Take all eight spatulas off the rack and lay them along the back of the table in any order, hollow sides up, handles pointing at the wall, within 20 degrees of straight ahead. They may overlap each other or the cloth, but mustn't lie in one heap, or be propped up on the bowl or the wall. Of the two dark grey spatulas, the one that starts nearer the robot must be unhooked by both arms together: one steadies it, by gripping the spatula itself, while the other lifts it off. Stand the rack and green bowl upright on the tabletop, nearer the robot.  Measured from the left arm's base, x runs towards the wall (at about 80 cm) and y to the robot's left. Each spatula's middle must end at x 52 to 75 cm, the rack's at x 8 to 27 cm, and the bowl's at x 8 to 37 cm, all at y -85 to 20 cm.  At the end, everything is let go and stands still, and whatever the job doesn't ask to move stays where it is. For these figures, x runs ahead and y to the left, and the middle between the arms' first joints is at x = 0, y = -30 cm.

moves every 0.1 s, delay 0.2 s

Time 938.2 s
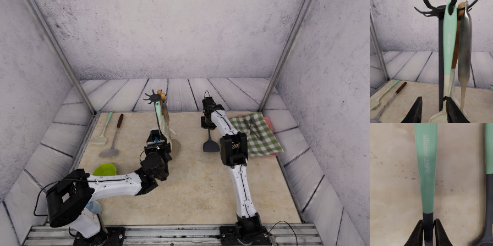C549 R542716435504591540600495500011 L473653375479488597598502521029

R501520493495500503500 L513498501502498501500
R501520493494500503500 L514500502502498502500
R501518493495500503500 L514501502
R501518494495500503500 L515502502501498502500
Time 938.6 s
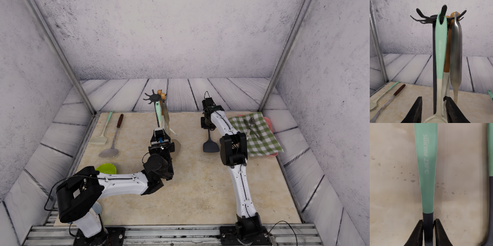C549 R542718436504591540600495500011 L476651375478485596597500523029

R501515494495500503500 L513503502
R501514493495500503500 L510503502
R502513493495500503500 L507505502
R501513493495500503500 L507505502
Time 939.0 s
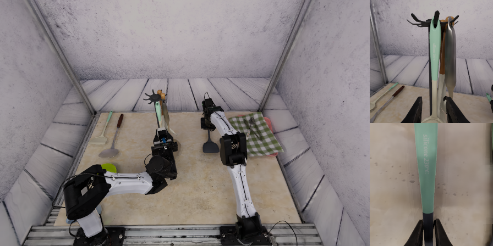C549 R542719436504591540600495500011 L478650375477483596597499524029

R501513493495500503500 L507506502
R501513493495500503500 L508506503
R502512493495500503500 L507506502
R501512493496500502500 L505504502
